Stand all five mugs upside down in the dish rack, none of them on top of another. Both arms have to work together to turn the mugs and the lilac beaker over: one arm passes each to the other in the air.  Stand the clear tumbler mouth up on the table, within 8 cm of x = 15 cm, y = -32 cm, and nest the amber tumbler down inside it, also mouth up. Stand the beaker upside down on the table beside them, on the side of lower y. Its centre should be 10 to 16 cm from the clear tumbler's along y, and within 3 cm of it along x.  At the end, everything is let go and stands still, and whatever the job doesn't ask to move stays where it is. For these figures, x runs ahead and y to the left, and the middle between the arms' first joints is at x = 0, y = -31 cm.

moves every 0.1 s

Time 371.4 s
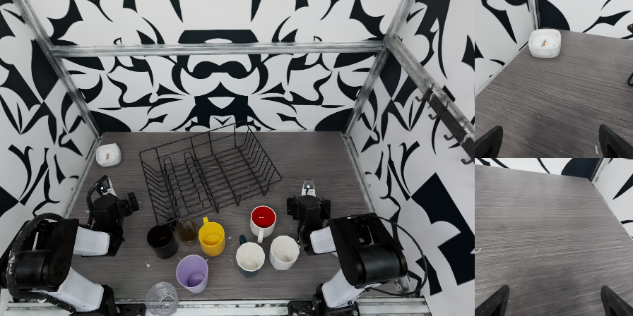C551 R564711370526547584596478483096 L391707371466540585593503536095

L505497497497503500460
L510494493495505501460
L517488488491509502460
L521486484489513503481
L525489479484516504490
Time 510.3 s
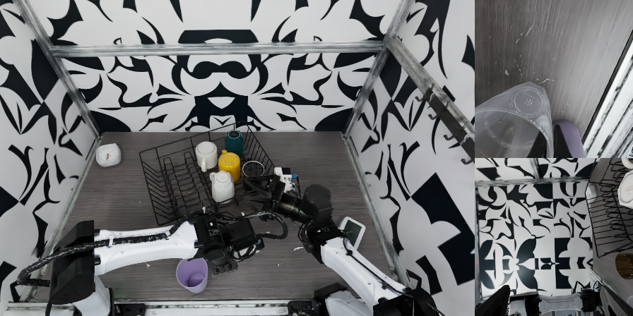C551 R505656345410501543500600498095 L491700312512598515524512404006

L510507492496498496495
L511507492497498496495
L510507492497498496495
L508507493497499496495
L508504495497499496495
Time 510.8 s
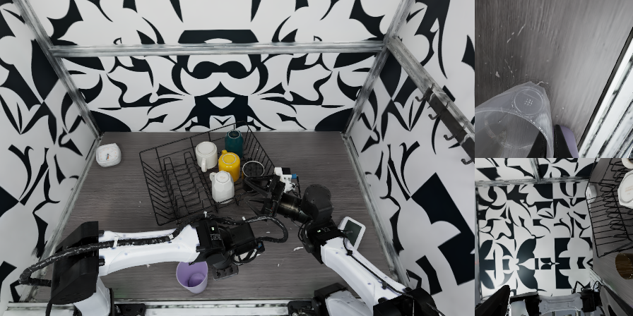C551 R505656345410501543500600498095 L492703310512598514524510404006

L508501496497499497495
L509499497498499497495
L508499497498499497495
L508498497498499497495
L508497497498499497495
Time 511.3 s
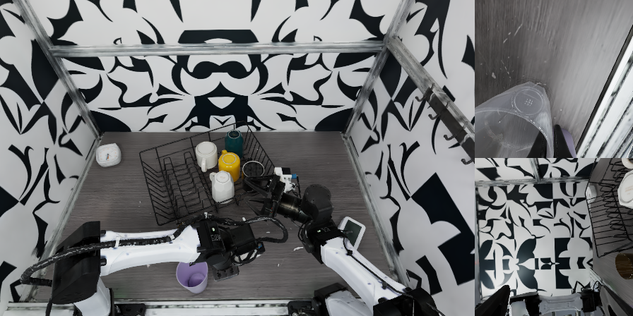C551 R505656345410501543500600498095 L492704309513598512525509404006

L506497498499499497495
L505497499
L504496501
L503497501
L502497501
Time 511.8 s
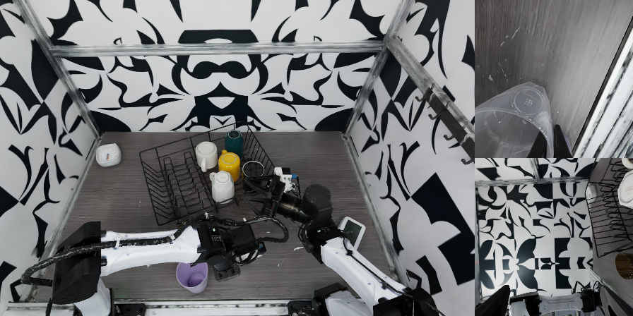C551 R505656345410501543500600498095 L493704309515598511526507404006

L501497501
L500498501
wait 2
L500501500500500500495
L501504500499501501495
L501506499498501501495
L501508499497501501495
L500510499497500502495
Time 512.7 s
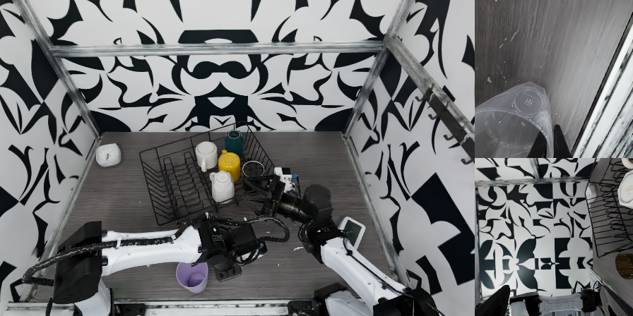C551 R505656345410501543500600498095 L494704308515598510526506404006

L500510499
L500509499
L500507500
L499506500
L499506500
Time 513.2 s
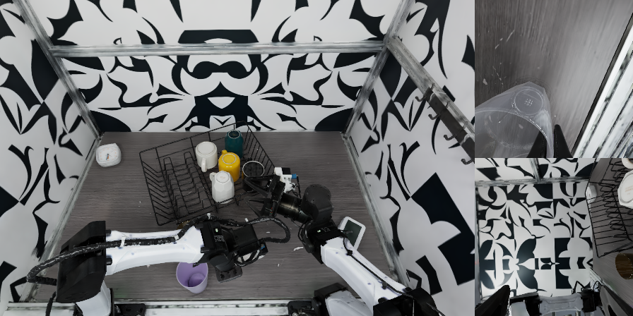C551 R505656345410501543500600498095 L495705308515598509526505404006

L498506500499501501525
L498506500499501501525
L497506500499501502519
L496506499
L496506499
